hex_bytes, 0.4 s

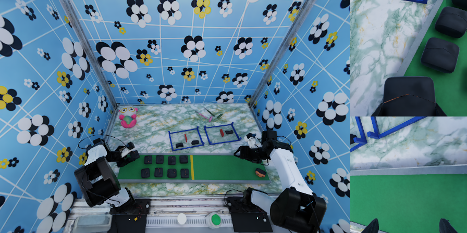R 362 765 338, -36 89 29, 91 40 -9, 66. L -265 804 356, 60 73 34, 45 4 -89, 52. Camera 893, -1 77 63, 100 1 0

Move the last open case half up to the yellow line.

70AAA47D65EA8D28FD4887517ED89680E804806962
